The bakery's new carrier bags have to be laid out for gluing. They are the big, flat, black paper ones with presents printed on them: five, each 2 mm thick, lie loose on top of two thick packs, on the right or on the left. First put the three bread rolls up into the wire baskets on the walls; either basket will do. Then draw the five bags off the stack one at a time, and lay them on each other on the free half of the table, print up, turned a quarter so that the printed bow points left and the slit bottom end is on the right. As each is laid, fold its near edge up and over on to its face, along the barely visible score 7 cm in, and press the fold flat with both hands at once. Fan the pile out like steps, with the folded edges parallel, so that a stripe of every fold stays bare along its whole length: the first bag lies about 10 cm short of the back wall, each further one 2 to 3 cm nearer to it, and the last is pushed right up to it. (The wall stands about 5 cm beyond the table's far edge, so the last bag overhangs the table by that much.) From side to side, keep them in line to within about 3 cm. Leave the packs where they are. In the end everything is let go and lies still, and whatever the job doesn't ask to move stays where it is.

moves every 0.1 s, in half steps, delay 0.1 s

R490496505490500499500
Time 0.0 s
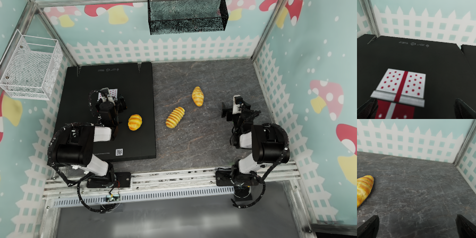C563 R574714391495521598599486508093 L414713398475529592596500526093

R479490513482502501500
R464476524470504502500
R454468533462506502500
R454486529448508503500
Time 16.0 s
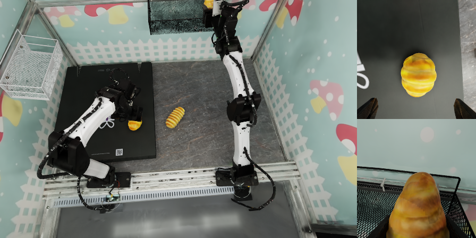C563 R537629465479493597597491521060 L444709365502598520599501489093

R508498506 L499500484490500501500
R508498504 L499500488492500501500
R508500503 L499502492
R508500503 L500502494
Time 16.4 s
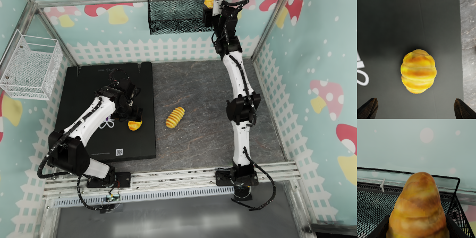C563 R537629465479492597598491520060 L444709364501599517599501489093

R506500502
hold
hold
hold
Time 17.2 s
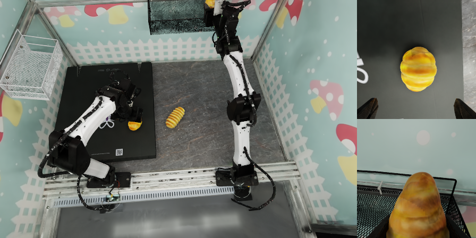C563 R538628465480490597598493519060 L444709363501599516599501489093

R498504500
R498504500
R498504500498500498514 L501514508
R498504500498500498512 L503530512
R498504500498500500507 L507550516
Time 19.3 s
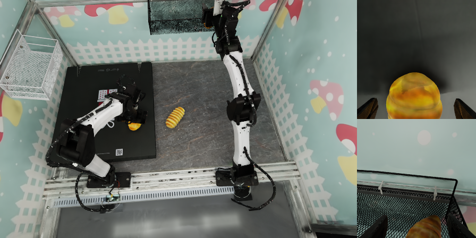C563 R538629465480490597598492520071 L447724369502598518599500488093

L493518488
L495514490
L496506496
hold
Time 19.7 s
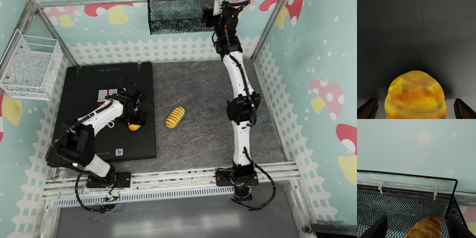C563 R538629465480490597598492520071 L446726368501599516599501488093

hold
hold
hold
R503488492500500500500 L498500498498500500495
R503472484504500500500 L498500498498500500495
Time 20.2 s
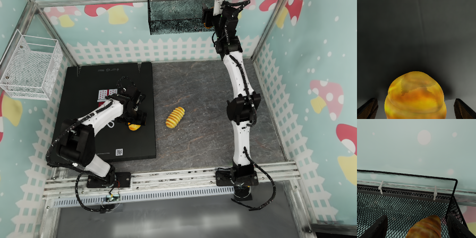C563 R538629465480491597598492520071 L446726368501599516599501488092

R506450470508500503500 L500500498500500500491
R509428458512500503500 L500500498500500500491
R509424450514500503500 L500500498500500500491
R510418442518500501500 L498500500500500500491
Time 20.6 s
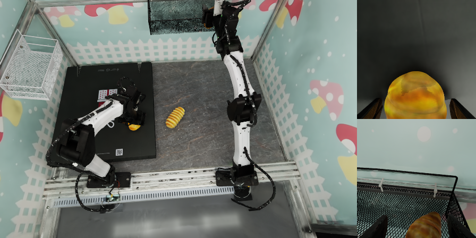C563 R538630464480494598598493520071 L446726368501599516599501488080

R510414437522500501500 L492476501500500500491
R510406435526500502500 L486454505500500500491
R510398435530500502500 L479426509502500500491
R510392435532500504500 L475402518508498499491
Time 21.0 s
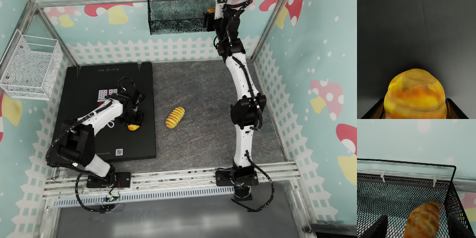C563 R539632460480500598598494520071 L445725367500599514599502488067

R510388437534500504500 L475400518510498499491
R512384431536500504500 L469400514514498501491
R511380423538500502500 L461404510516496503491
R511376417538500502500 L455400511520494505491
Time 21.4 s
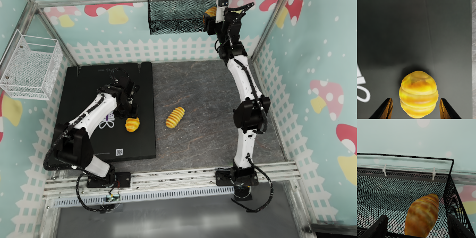C563 R540634455480503598598495520071 L442713371501598519599501489054

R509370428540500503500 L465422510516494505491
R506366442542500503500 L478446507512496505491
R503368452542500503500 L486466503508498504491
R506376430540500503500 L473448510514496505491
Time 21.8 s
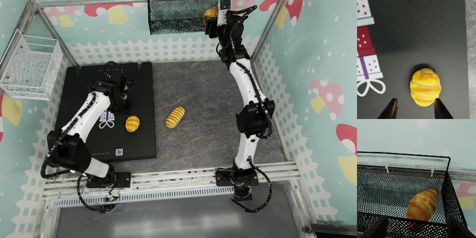C563 R541633451480503598598495520071 L438705372500597524600502492041

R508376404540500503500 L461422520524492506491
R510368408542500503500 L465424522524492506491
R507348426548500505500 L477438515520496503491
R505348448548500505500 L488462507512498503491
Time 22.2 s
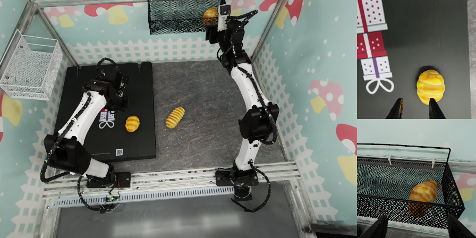C563 R542635445480505598598495521071 L434699374498596529600504494027

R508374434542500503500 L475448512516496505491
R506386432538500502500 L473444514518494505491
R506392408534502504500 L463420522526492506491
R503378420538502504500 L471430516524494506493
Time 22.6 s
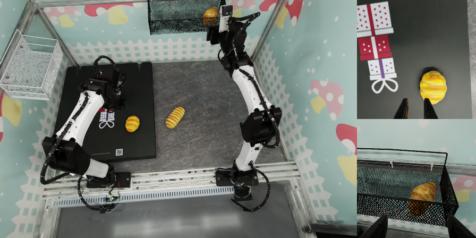C563 R542634441480505598598495520071 L432696374496595532600505496014

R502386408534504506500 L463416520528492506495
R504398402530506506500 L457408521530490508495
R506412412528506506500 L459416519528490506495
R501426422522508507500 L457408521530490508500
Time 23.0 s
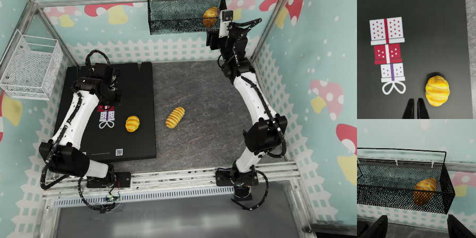C563 R541633431481505598598495519071 L428688377494592540600507500000

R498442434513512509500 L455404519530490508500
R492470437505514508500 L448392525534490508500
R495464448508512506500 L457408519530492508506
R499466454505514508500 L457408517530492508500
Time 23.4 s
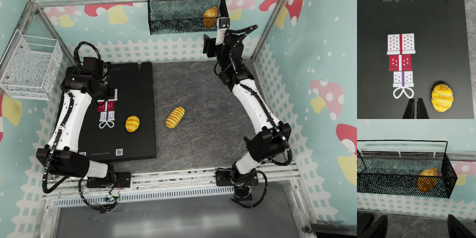C563 R538637424484512598599497516071 L422678380490587549599509505000

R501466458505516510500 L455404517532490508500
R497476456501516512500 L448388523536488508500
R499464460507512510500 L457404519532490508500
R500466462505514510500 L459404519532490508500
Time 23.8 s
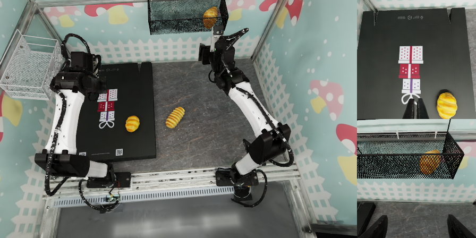C563 R535646419490524597599500510071 L416668383485581557599510511000

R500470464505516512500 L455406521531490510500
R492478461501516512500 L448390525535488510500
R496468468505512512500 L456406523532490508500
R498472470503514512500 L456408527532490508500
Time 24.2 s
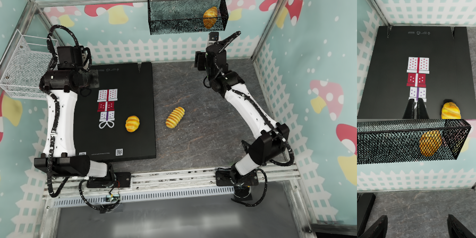C563 R532653415496535594600501504071 L410657385481574565598512516000

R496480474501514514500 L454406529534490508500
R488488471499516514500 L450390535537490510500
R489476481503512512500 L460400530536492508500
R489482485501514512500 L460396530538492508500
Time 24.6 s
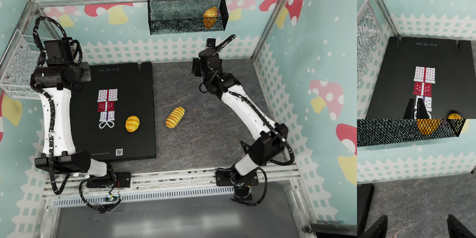C563 R530660410500545589600503498071 L403649387476568570597512522000

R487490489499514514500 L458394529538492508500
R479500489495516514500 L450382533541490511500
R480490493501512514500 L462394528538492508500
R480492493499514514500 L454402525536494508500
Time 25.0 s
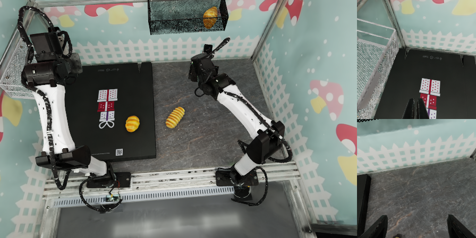C563 R528668406505555583600504491071 L397639391470559575595513528000

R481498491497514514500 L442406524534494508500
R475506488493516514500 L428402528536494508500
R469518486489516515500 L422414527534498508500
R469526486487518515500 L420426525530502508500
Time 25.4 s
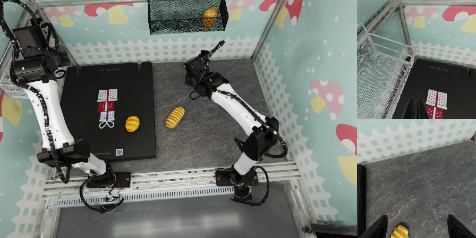C563 R525676402509565576599505484071 L386631393464553577593512535000

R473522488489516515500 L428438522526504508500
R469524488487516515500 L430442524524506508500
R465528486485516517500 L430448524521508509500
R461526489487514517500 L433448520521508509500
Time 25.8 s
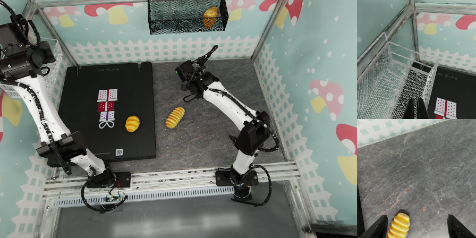C563 R523686397515575564596503474071 L372630395463550578592510538000

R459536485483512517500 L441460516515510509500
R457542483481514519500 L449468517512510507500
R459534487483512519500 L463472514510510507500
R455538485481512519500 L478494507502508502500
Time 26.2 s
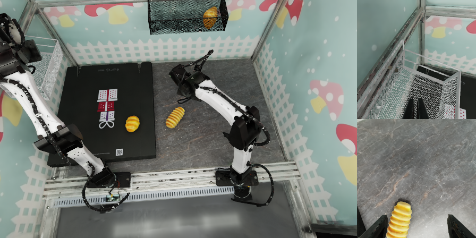C563 R519696393518585550594501465071 L361631397463549579592509537000

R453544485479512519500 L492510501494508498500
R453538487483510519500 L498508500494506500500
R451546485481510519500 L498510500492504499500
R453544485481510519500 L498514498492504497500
